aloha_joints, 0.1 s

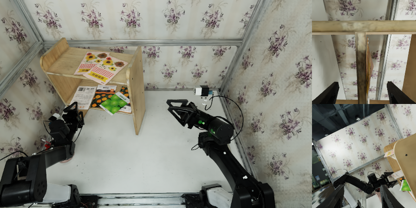R joints 9 66 41 74 -59 75, 232 -120 442, 19 90 39, 89 0 -45, 54. L joints 9 81 26 54 9 -90, 406 341 209, 100 -1 -3, 3 0 100, 73. Camera -132 -58 884, 64 -2 -76, -1 -100 1
[0.154, 1.417, 0.450, 0.936, 0.159, -1.564, 0.82, 0.163, 1.152, 0.723, 1.293, -1.033, 1.310, 0.61]

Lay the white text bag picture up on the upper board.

[0.156, 1.419, 0.449, 0.953, 0.164, -1.571, 0.82, 0.163, 1.152, 0.723, 1.291, -1.033, 1.310, 0.60]
